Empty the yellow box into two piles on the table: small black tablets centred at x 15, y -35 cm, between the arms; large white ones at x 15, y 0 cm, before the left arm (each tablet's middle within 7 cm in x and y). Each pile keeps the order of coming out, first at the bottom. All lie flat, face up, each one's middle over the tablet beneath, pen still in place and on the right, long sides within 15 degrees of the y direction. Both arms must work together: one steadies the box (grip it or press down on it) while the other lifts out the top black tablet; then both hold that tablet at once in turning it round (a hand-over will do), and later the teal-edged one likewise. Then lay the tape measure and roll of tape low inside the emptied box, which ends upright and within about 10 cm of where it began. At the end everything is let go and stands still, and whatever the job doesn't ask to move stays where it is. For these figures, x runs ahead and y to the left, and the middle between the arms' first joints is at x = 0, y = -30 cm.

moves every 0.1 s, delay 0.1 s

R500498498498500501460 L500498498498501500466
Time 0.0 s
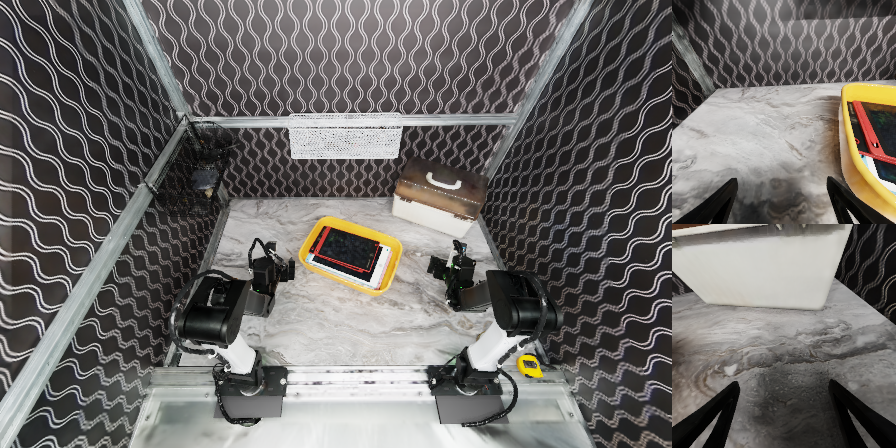C551 R603720383516549586597509476094 L449715382500545590600505497094

R500495496496500501460 L500497497496502500466
R499482495493500503460 L501486496494503500482
R499468496493500504480 L501473497493504500500
R499456497492500505489 L500462498492505500500
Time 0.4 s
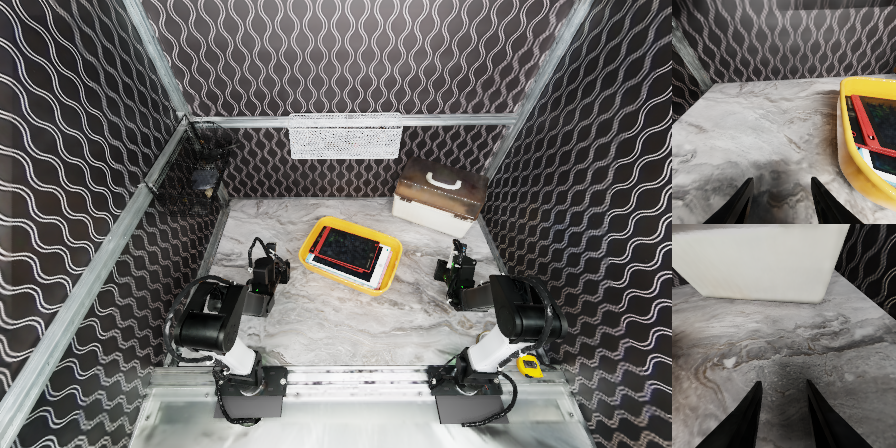C551 R602717381515554583597509476037 L449713380502549587600504495060

R500455494489500506500 L500460496490506500500
R496472477477502510500 L502475482479509500500
R491486462467504512500 L505491469469511500500
R473493458464506514500 L512494471465513500500
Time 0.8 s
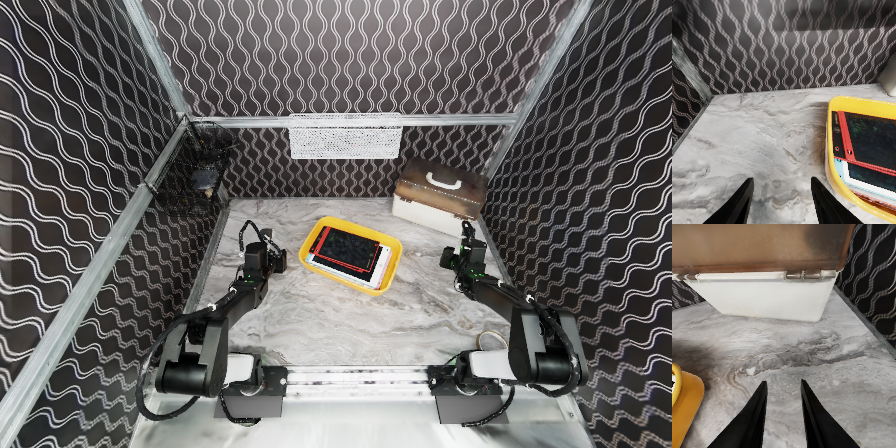C551 R602702381513560579596512475036 L449699381507554584599503490060

R457493458465507515500 L518492477465514499500
R436493459467506515500 L528493487464516499500
R429493461467506514500 L536499493463518498500
R427496463467507513500 L540505496462519498500
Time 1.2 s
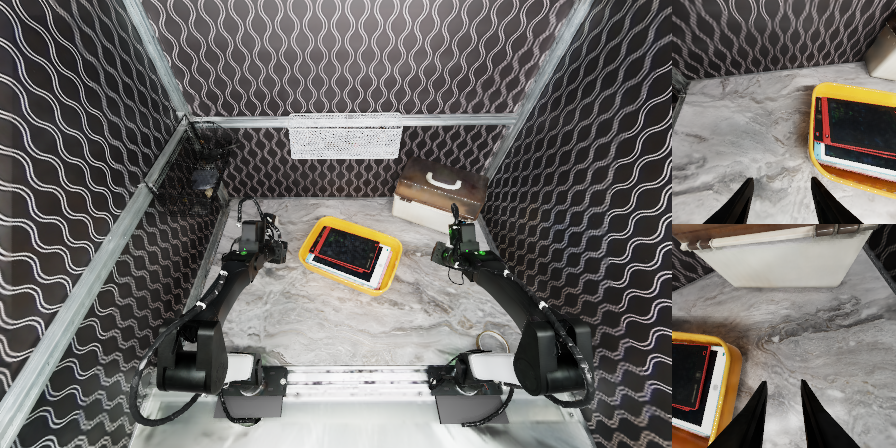C551 R585695374501581559594520472036 L454691381516575564598498478060

R427496464466507512500 L542506495462519498500
R430494468469506511500 L537503495465518498500
R431491472472504511500 L535500495468516498500
R446492481480502508500 L530499496473514499500
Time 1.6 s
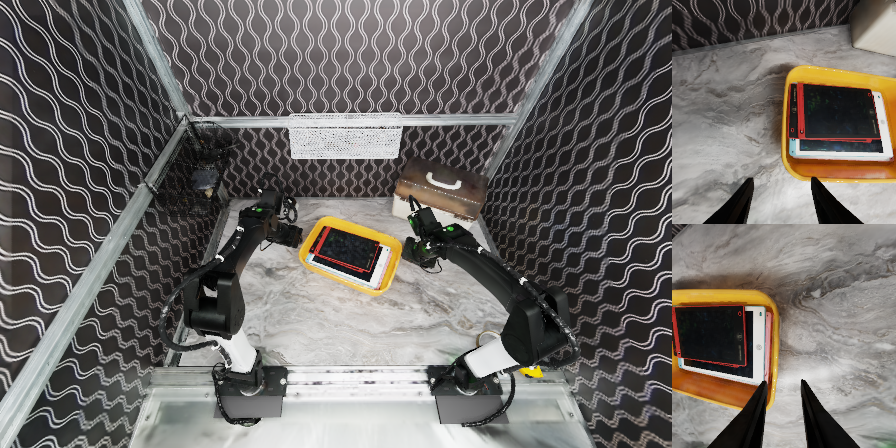C551 R559692368490593534592522467036 L466691387526590534592487464060

R460492488487501506500 L527498497477513499500
R481494492492501503500 L521499500484509499500
R493495494495502501500 L515499502490507498500
R499497495496501500500 L508500497493504499500
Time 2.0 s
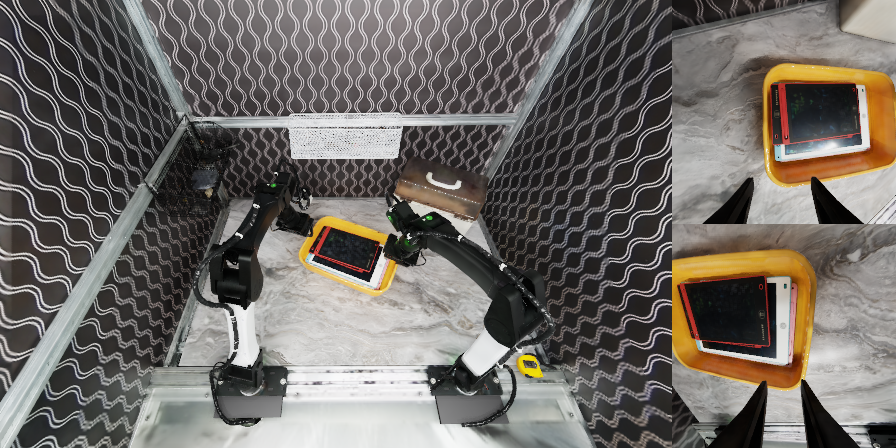C551 R546691366483596523590524464036 L474690393529594516588480456060

R500497496 L505500495495503499500
R500497497 L503500493495502499500
R499497498 L504501494496502499500
R500497498 L504501496497502499500
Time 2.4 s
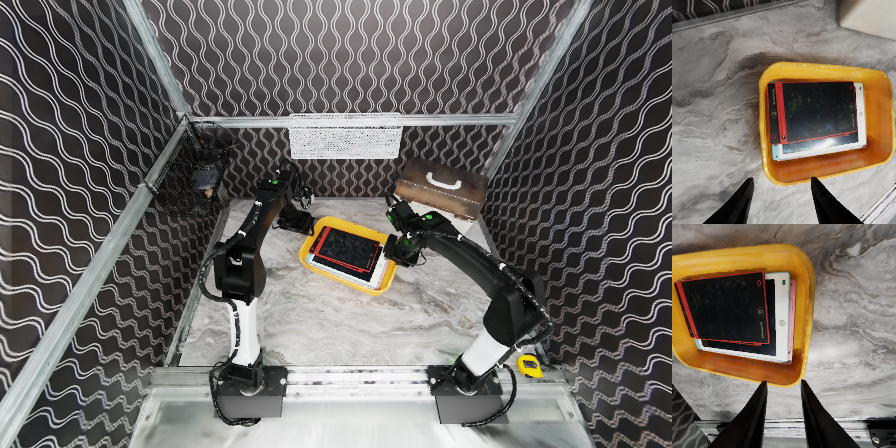C551 R546690365483596521590524463036 L475689393530595513587479456060

R500499498 L504501496497502499500
L503501497
L502501498
hold
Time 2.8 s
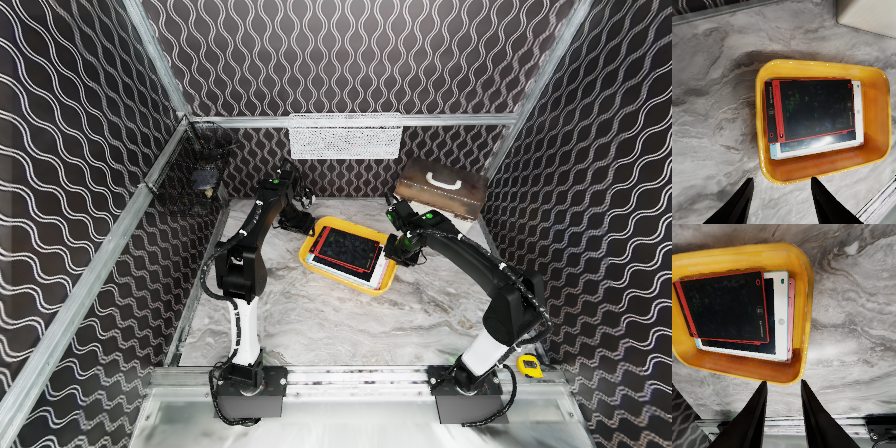C551 R546690365484597520590523463036 L476690392530595510586477455060

hold
hold
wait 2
R498501513505499497500 L502503511503499500500
R497502525509498494500 L503507521505499499500
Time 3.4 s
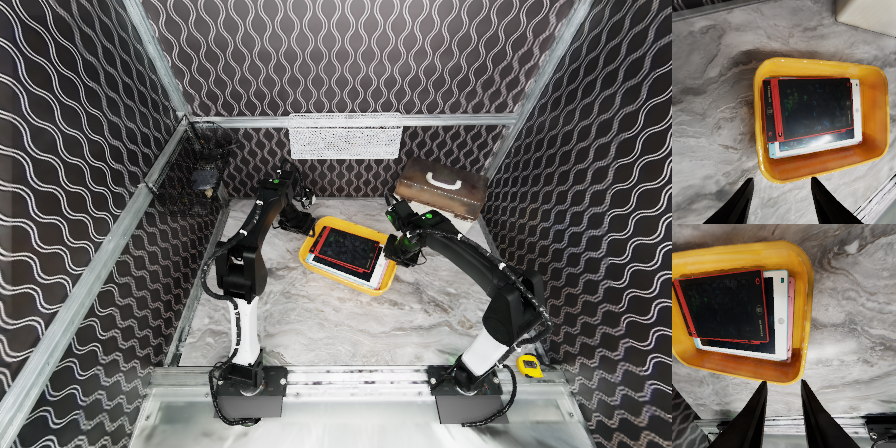C551 R546690365484597520590523463036 L476690392531595510586477455060

R491507546515497489500 L506516538508499499500
R487511561519495485500 L508524551511498498500
R485518568519497485500 L508527556511498498500
R486522567517499486500 L508528555510498499500
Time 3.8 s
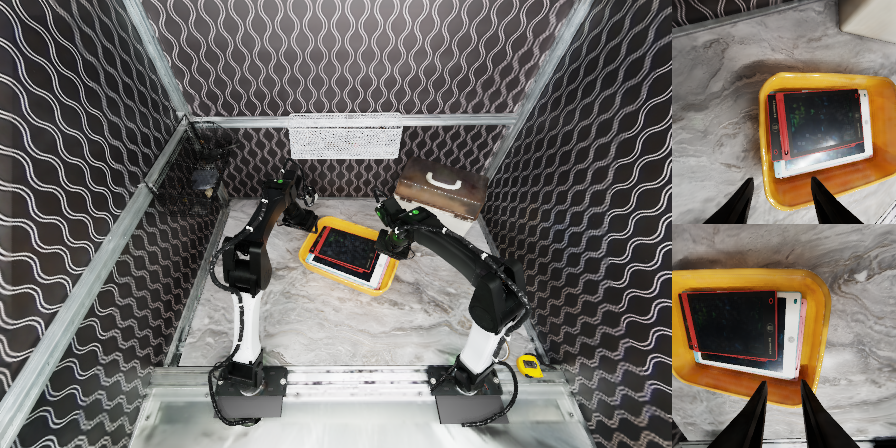C551 R541694376491596528593518468036 L478696401532594514586478454060

R494528556511505490500 L505518544509498499500
R499532546506510494500 L502510531507498499500
R505533533503511497500 L500501517505498500500
R508534525501511498500 L499496513505498500500
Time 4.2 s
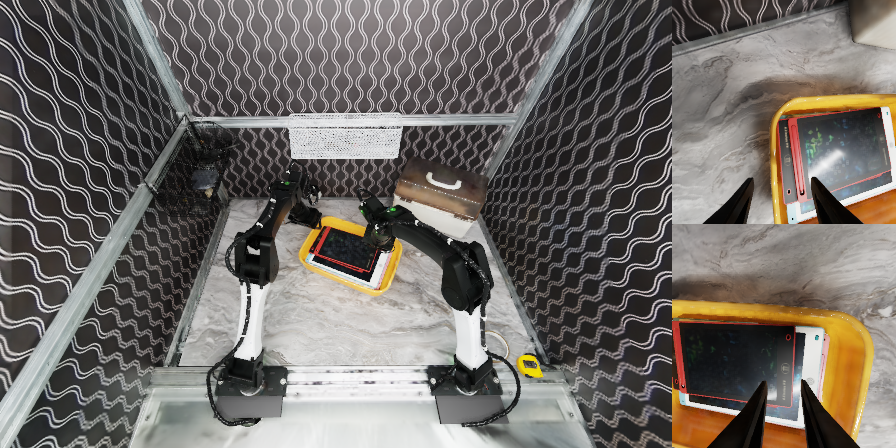C551 R536705391500594534594512467036 L480704412533593519586479453060

R510526516501508498500 L500500512505498500500
R511518512502506498500 L499505512505497499500
R511508510503504498500 L500514510505497500500
R510504508503503498500 L500523507503498500500
